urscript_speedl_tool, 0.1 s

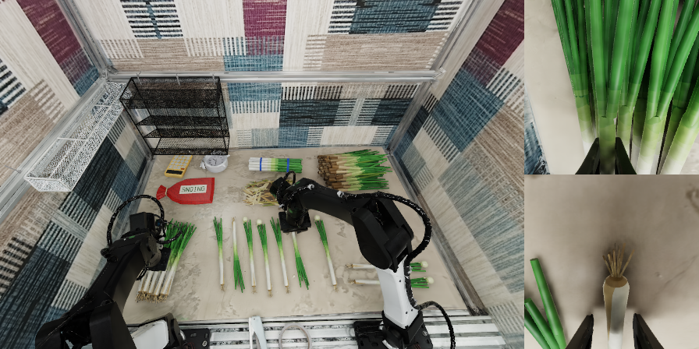R 103 784 370, 1 100 -2, 100 -1 9, 36. L -356 750 250, -27 95 17, 96 28 -4, 13. Camera 798, -1 78 63, 100 1 0

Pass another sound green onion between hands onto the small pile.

speedl(in_tool([0.000, 0.000, 0.000, -0.01, 0.01, -0.04]), a=5) # right
rq_move(199) # right
speedl(in_tool([0.000, 0.005, -0.002, -0.08, 0.01, -0.01]), a=5) # left
rq_move(179) # left
